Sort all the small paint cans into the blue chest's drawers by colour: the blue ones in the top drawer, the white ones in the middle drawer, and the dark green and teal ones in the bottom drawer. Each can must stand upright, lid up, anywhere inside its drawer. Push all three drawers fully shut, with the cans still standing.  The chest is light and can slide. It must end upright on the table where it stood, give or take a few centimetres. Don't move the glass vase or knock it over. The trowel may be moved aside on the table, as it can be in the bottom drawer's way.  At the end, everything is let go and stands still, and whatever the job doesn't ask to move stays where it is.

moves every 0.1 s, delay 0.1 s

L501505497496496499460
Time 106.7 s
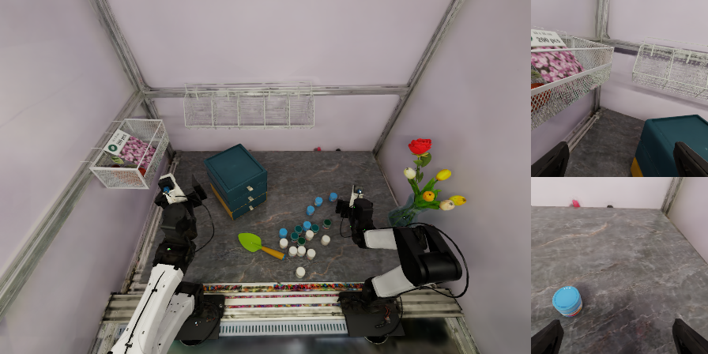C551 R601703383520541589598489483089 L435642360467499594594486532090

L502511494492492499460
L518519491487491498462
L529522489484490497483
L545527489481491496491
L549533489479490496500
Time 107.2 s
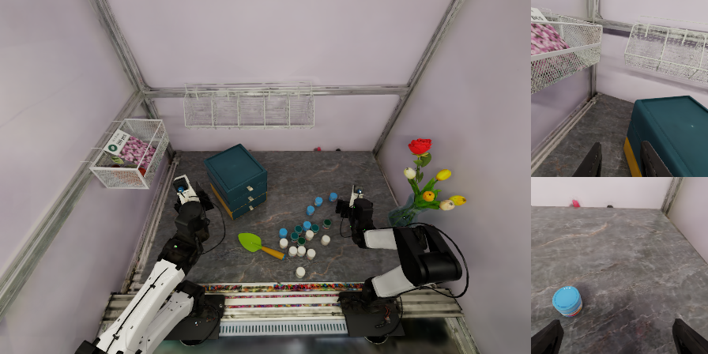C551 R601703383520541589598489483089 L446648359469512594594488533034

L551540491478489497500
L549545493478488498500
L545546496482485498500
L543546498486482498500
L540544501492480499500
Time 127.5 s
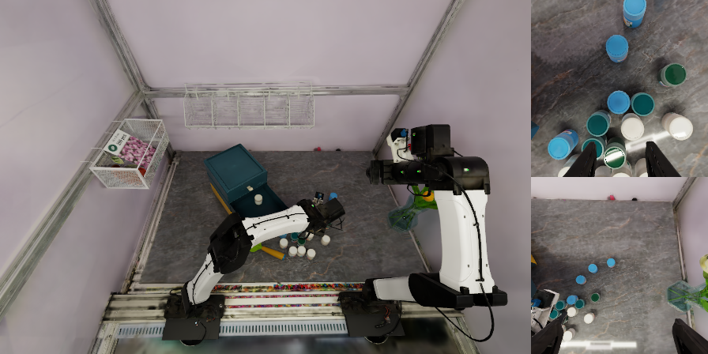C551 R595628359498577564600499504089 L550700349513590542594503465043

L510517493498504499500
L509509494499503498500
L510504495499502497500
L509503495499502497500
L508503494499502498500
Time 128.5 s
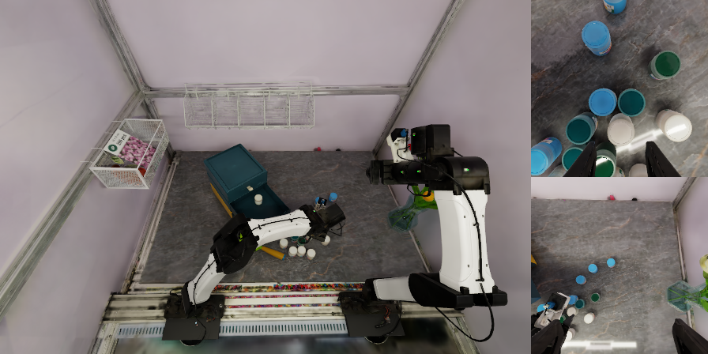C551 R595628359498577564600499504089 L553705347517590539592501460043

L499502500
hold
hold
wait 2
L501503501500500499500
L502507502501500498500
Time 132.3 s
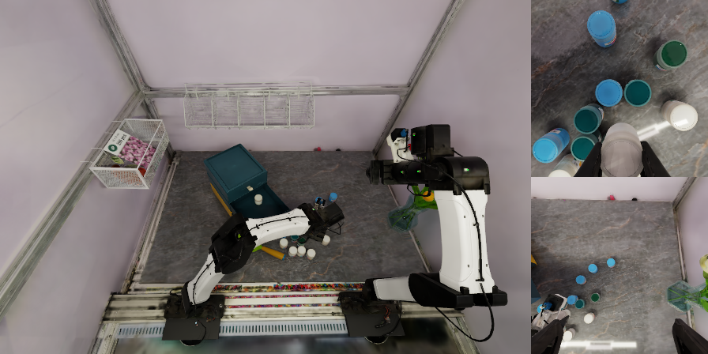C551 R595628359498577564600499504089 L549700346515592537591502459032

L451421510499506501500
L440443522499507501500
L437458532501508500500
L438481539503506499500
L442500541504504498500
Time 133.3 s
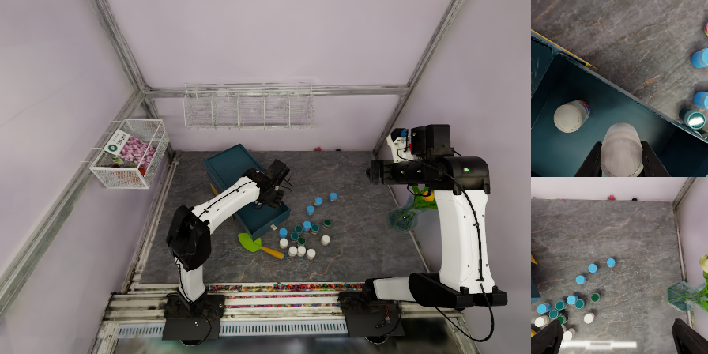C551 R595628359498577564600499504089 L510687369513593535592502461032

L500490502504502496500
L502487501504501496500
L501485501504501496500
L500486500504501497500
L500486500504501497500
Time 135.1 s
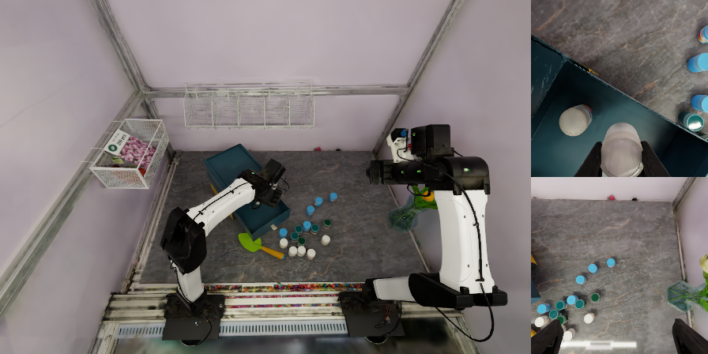C551 R595628359498577564600499504089 L510685370518590539591500460032

L502505512
L504501508500501500500
L505498505
L505498505
L504500504
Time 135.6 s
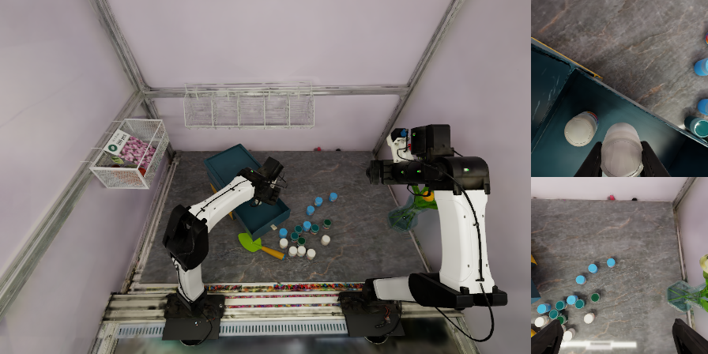C551 R595628359498577564600499504089 L509687373517591538591500460032

L504501503
L505505505501501500500
L505509505503501499500
L504517504
L502527502
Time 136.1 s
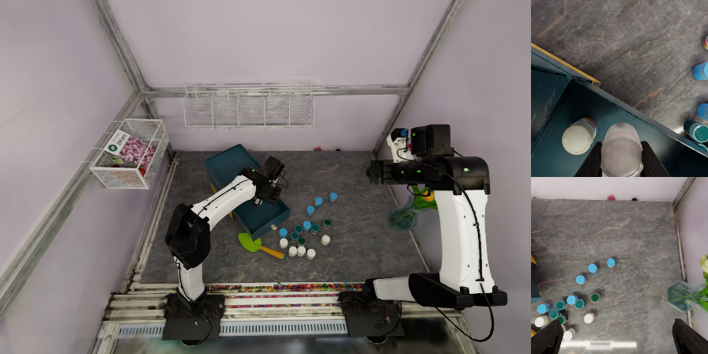C551 R595628359498577564600499504089 L510687375518590540591499459032

L499528498500500501500
L499524498499500501500
L499515499
L499511498
L498508497
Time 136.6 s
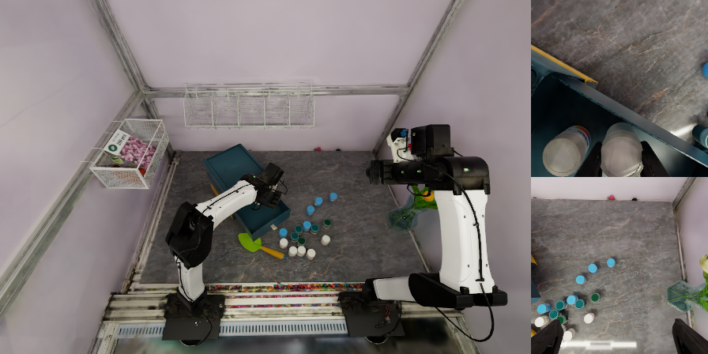C551 R595628359498577564600499504089 L510695374518590539591499459032

L498507497
L498506497
L498506497
L497506497
L498505497
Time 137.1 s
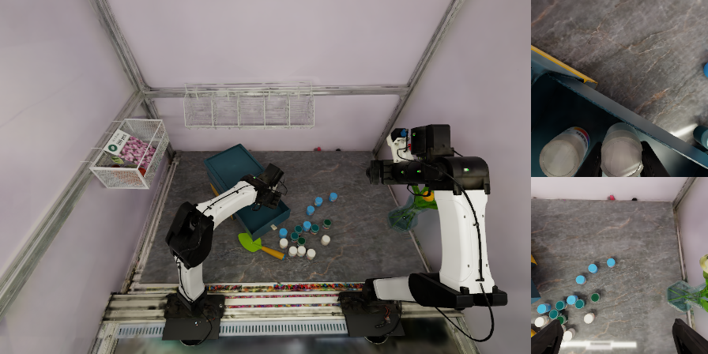C551 R595628359498577564600499504089 L510696374518590539591499459032

L499502499499500501514
L500499500500500500513
L500499500500500500509
hold
hold
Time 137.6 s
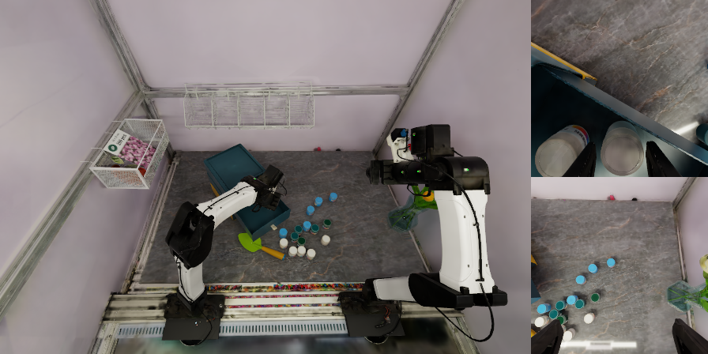C551 R595628359498577564600499504089 L510697374518591538591500459044

hold
L499492497
L499485494500499501500
L499466487500498501500
L499446482501497500500
L509434475503496500510
L517432468503496499510
L537451466505497498505
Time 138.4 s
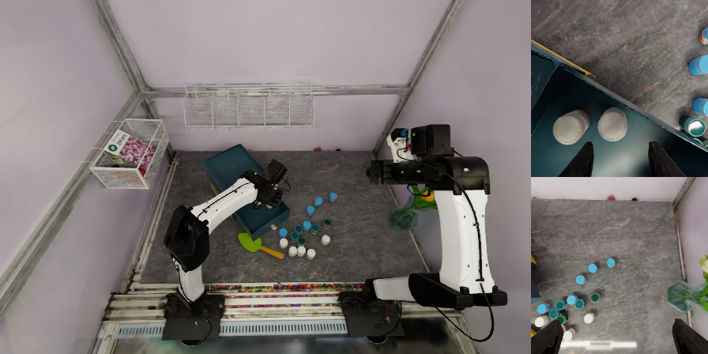C551 R595628359498577564600499504089 L513684370518590540591500459051

L551473466505497498500
L561501467505497498500
L567522471504496498500
L565540475504496499500
L566545479505497498500
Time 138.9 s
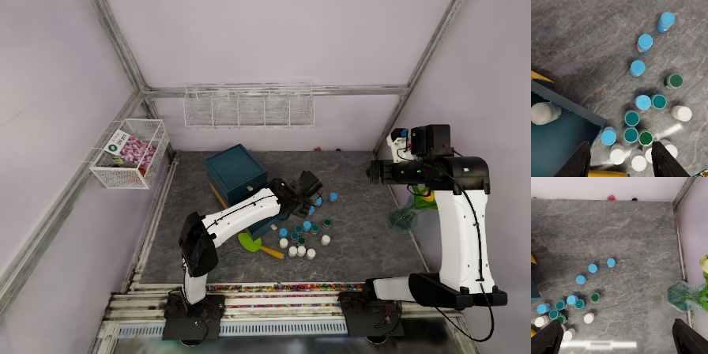C551 R595628359498577564600499504089 L540681354523587544589499455053

L564544482506498496500
L564542483507499495500
L556538486506499495500
L550535488506499496500
L535525492505499497500
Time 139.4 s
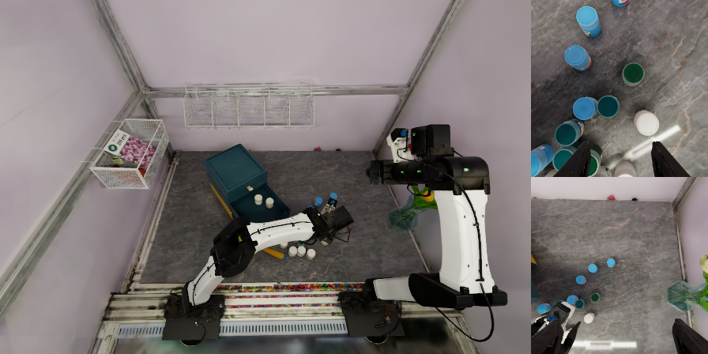C551 R595628359498577564600499504089 L561700344524586545587501451053

L523518496504499498500
L512507500503498499500
L507500503503497499500
L505497504503497499500
L502499502502498499500
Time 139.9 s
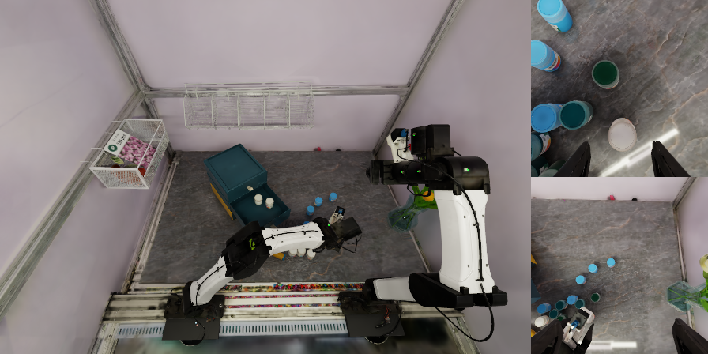C551 R595628359498577564600499504089 L568706342526585546587500450053

L501501501
L501501501
L500502501
L500502500
L501502500
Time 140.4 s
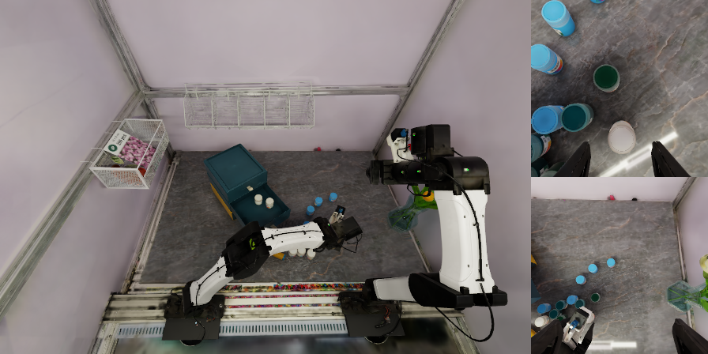C551 R595628359498577564600499504089 L569706343526584547587500452053

hold
hold
hold
L501498500
L501498500
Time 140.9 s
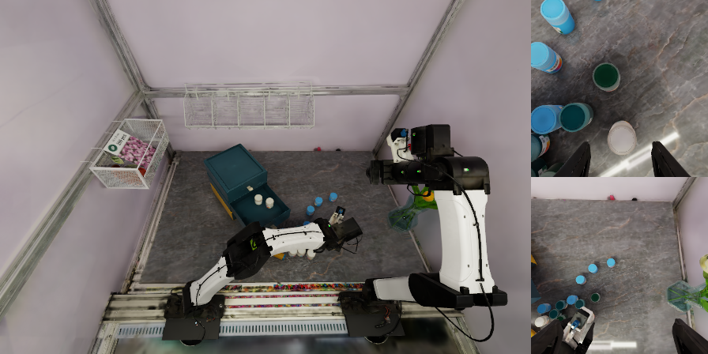C551 R595628359498577564600499504089 L569706343525584548588501452053

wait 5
L502506501501500499500
L505511502501500498500
L504522501
L500534500
L495540498
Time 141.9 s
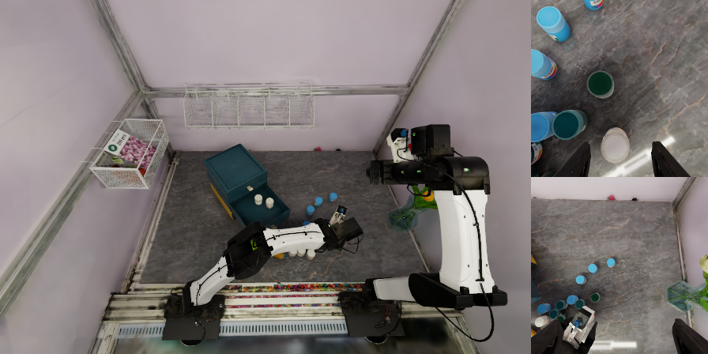C551 R595628359498577564600499504089 L571707344529582549588498452053

L494538498499500504500
L495525499
L496514499
L495509499
L494508499
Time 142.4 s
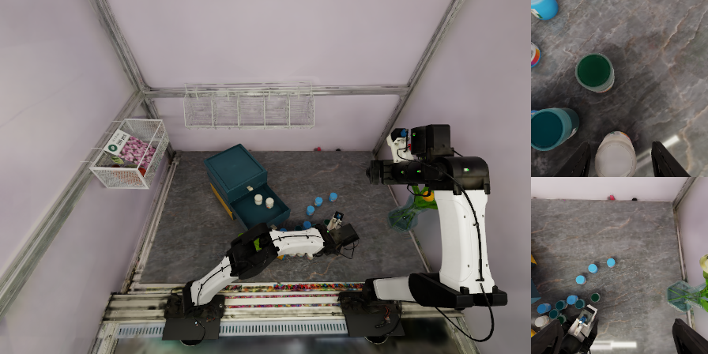C551 R595628359498577564600499504089 L570717343527583548588500452053

L494507499
L494506499
L494506499
L494505499
L497502500500500502472
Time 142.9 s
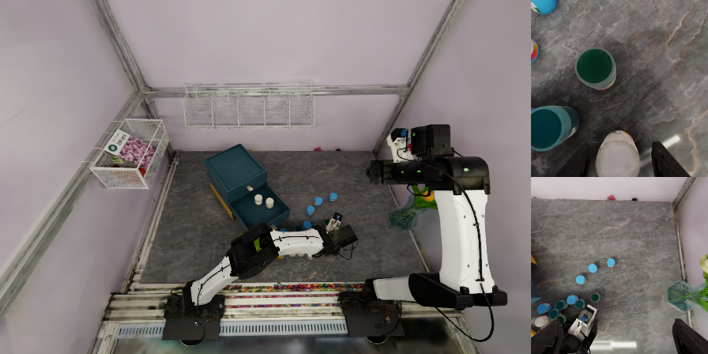C551 R595628359498577564600499504089 L570718343526584548588500452053

L499499500500500501472
L500498501500500500485
L500498500500500500494
L500498500500500500494
L500498500500500500494
L499490500500500501504
L499483500
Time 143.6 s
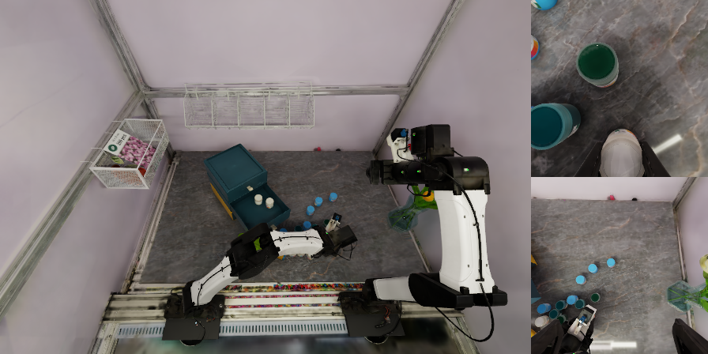C551 R595628359498577564600499504089 L569719343525584548588501452032

L496460501
L496439502500501499500
L479422507
L463410512501501498500
L445412516
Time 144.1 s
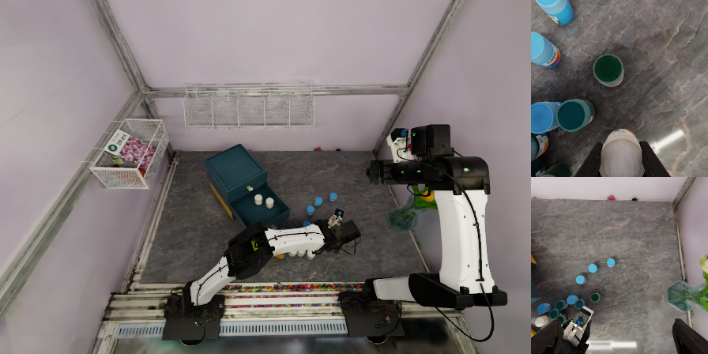C551 R595628359498577564600499504089 L566707343523585548587503451032

L433425521
L426445520
L427455517497502502500
L429465517498503500500
L429470519499503497500
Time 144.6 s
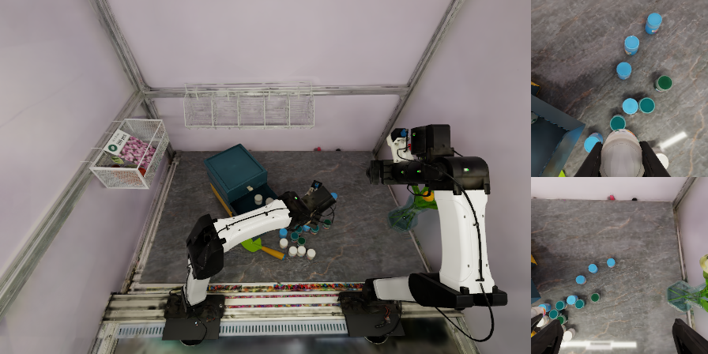C551 R595628359498577564600499504089 L538677354523583550589503455032

L429489521500503496500
L432505524501503495500
L443519521501503496500
L454524518501502496500
L471518512502502495500
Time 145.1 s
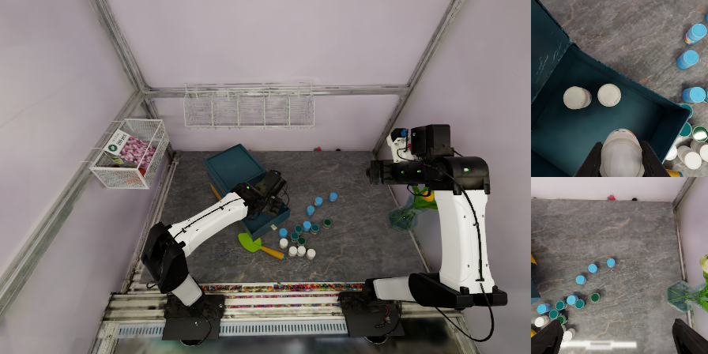C551 R595628359498577564600499504089 L507681361518585549592503460032

L482511508502502495500
L496499505503503494500
L504491505504503494500
L506489504504502494500
L506489502503502494500
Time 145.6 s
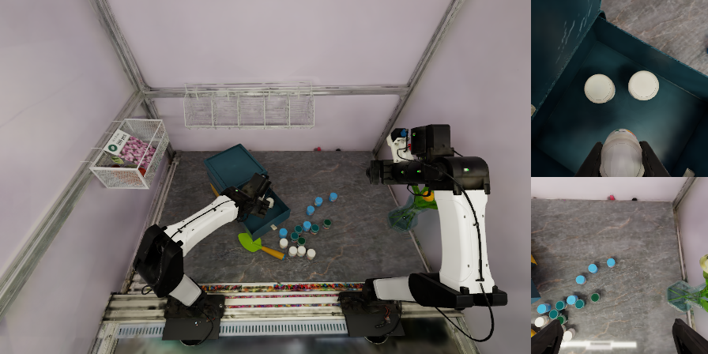C551 R595628359498577564600499504089 L499688363517586548592504461032

L505490502503502494500
L505490501503502494500
L504492502502502495500
L503495501501501497500
L502499501
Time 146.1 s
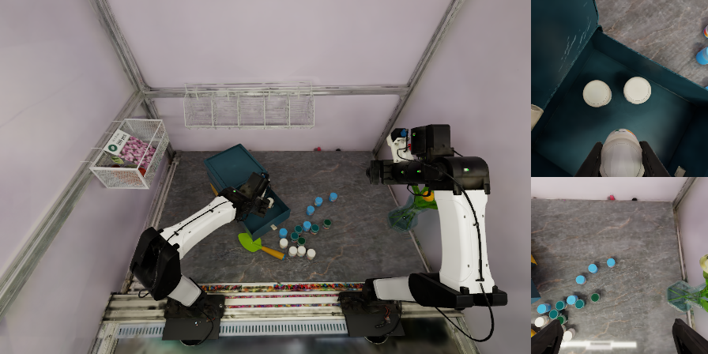C551 R595628359498577564600499504089 L500685364522584550591500459032

hold
hold
hold
hold
L501506505501500500500
L503511510503501499500
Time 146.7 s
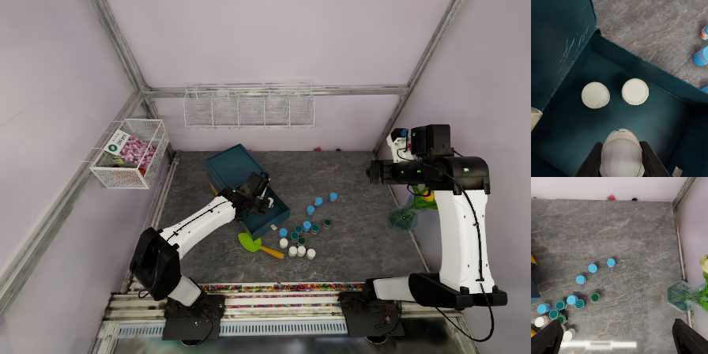C551 R595628359498577564600499504089 L501685364523584550591500459032

L502522513
L500532514
L499534512499500501500
L498532509
L499520505499500501500
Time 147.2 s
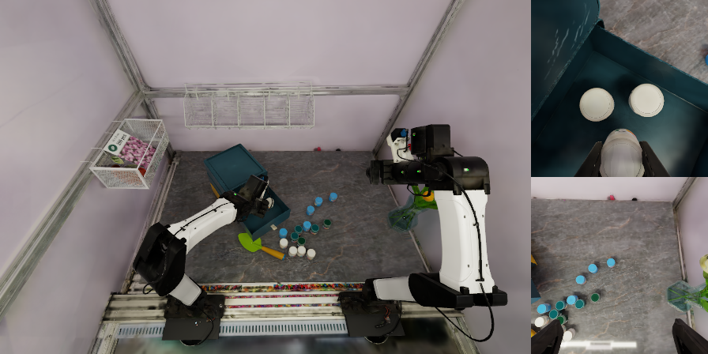C551 R595628359498577564600499504089 L500693367523583551591500459032

L500512502
L501507502
L501507501
L500508500
L499508500
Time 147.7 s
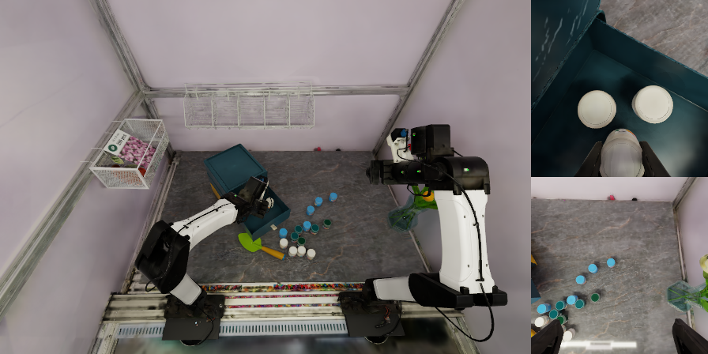C551 R595628359498577564600499504089 L500695368523582552591500459032

L499509499497500501500
L499508499497500501500
L499506499498500501516
L499503499499500501516
L499501499499500501512
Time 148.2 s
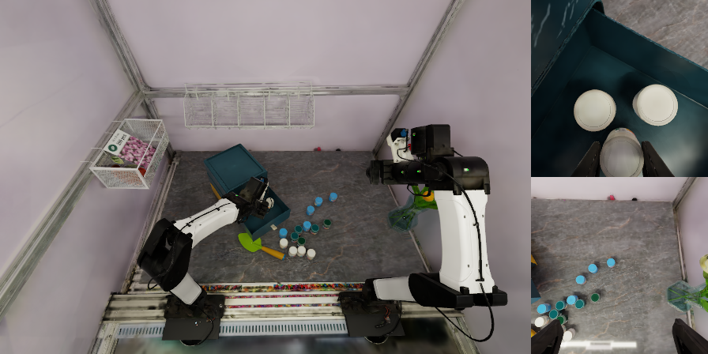C551 R595628359498577564600499504089 L500697368523583550591500459041

hold
hold
hold
L498494497
L497488495
L496475491
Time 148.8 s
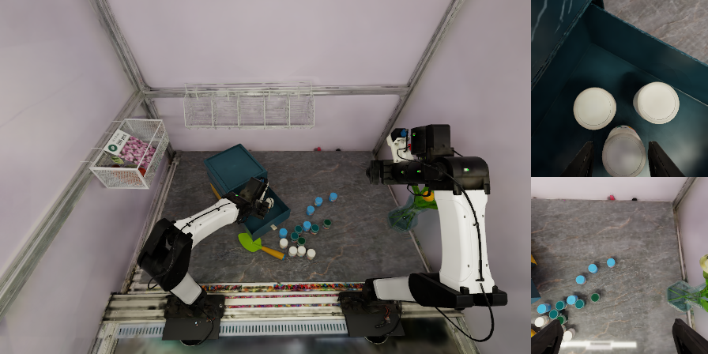C551 R595628359498577564600499504089 L499697368522584549591500459047

L496460490
L499457488502502499500
L500460486500504499500
L509466479496512502500
L518468473493519504500
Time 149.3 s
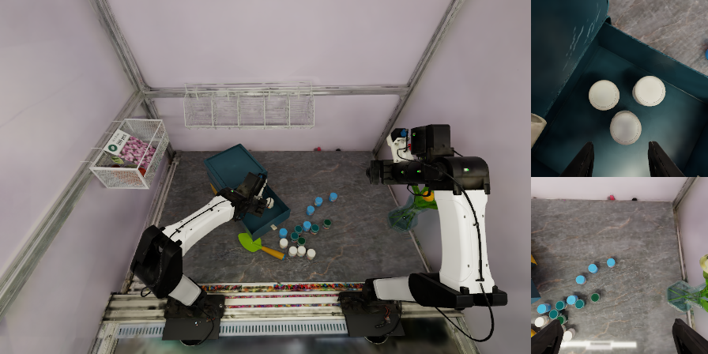C551 R595628359498577564600499504089 L498688365522585548591501458047

L532463465490528506500
L540464459487533509500
L548483454485536513500
L550502449484537516500
L552524448486536517500
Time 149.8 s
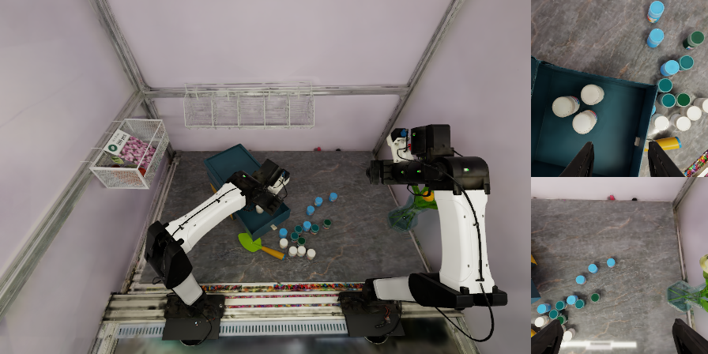C551 R595628359498577564600499504089 L515674356530590531570502429047

L553534452489535515500
L552541455493533512500
L551542459496532508500
L548542462498530506500
L548542466499529504500
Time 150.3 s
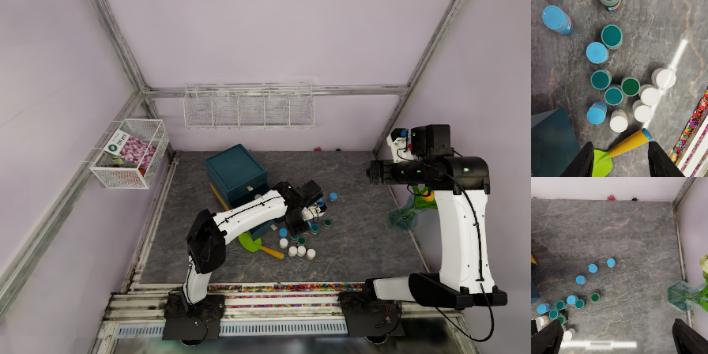C551 R595628359498577564600499504089 L537690339520598507532501405047

L543536472500524502500
L537530476500520501500
L526520483499513500500
L520511488499509499500
L513504493499505498500
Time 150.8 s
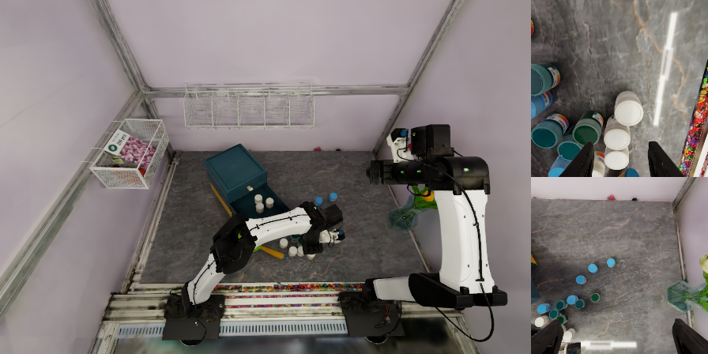C551 R595628359498577564600499504089 L550706329514599501506500400047

L508500495500503498500
L506498495
L505498495
L504498494
L504498494
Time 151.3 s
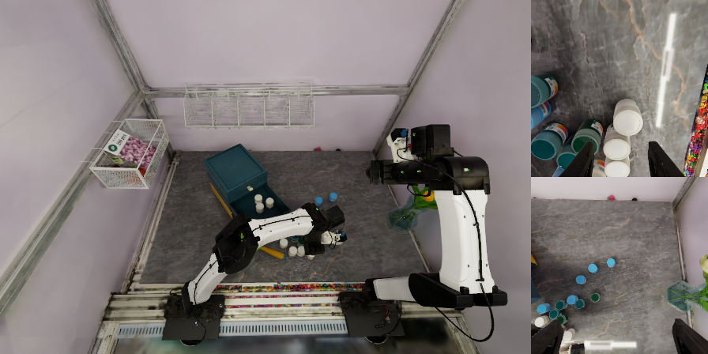C551 R595628359498577564600499504089 L551707329516599501504500400047

L503498495
L502498497
L501498499
L501498500
hold
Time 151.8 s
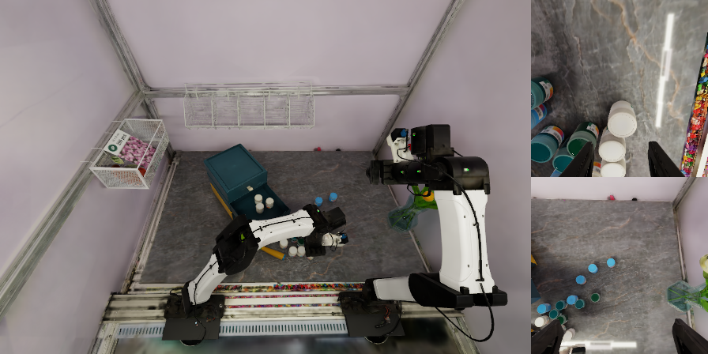C551 R595628359498577564600499504089 L552707328516599500502500400047

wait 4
L501505501
L503508502500500499500
L503514501
L502519501
L500524500
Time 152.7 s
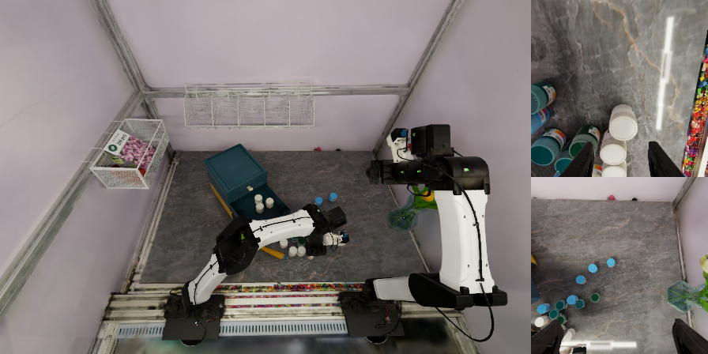C551 R595628359498577564600499504089 L554707328518598501502500400047

L498527500
L498527500
L498527500
L497524500
L497522500500500501500
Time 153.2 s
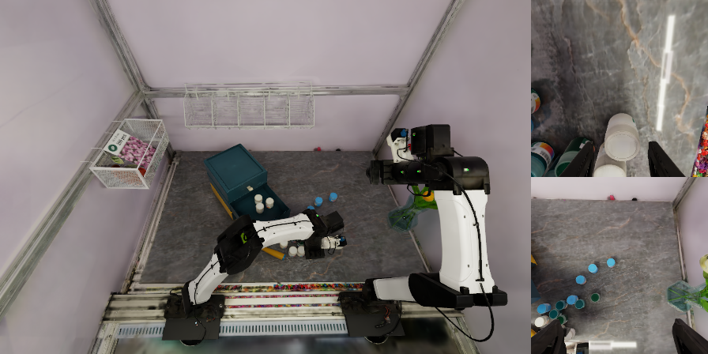C551 R595628359498577564600499504089 L553714328517598500502500400047

L497517500
L496512500
L495510500
L495509500
L496507500
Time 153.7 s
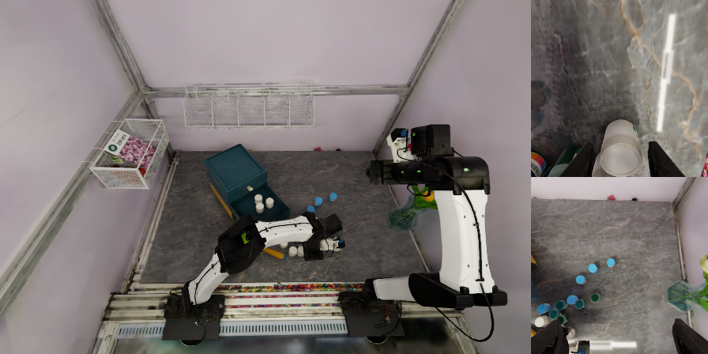C551 R595628359498577564600499504089 L553717327517598500502500400047

L496507500
L496506500
L498503501
L499501501500499501478
L500500501500499501478
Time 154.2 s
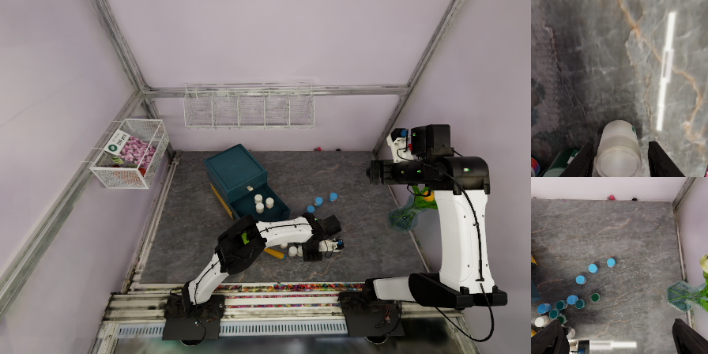C551 R595628359498577564600499504089 L552719327517599500502499400043

L500500501500499501488
L500500501500499501494
L500500501500500501494
L500500501500500500494
L500493501500499500504
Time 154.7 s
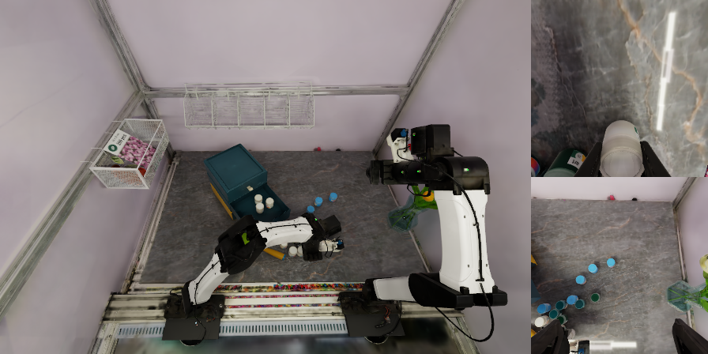C551 R595628359498577564600499504089 L552719327516599500502499400032

L499486500
L501467498500498501500
L502448496
L505437488500497500500
L504435476499497501500
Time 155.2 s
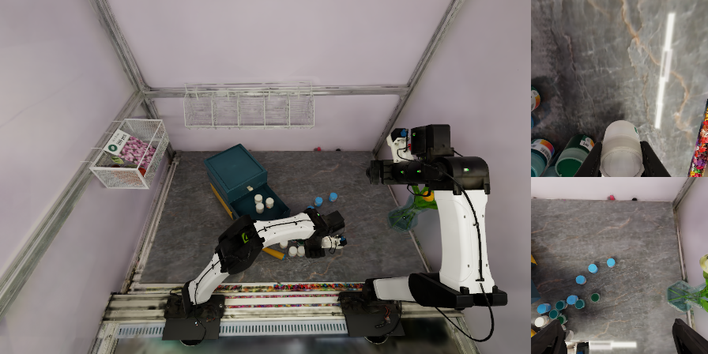C551 R595628359498577564600499504089 L554710328517599500504500400032

L494441474499501502500
L485444479499505502500
L462449497499510501500
L446443509499515499500
L433439522500518496500
